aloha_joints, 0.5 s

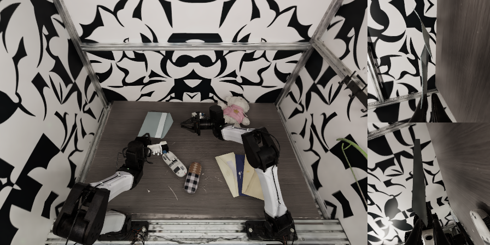R joints 25 135 91 25 -61 92, 466 60 138, 7 98 -16, -33 -13 -94, 11. L joints -14 76 24 38 -9 88, 381 233 159, 96 -9 -27, -27 3 -96, 5. Camera -123 66 904, 62 -1 -78, 0 -100 1
[-0.241, 1.327, 0.415, 0.667, -0.160, 1.533, 0.05, 0.428, 2.365, 1.590, 0.440, -1.056, 1.609, 0.13]

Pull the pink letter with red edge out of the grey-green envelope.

[-0.241, 1.327, 0.415, 0.667, -0.160, 1.531, 0.00, 0.530, 2.550, 1.716, 0.818, -0.966, 1.849, 0.12]
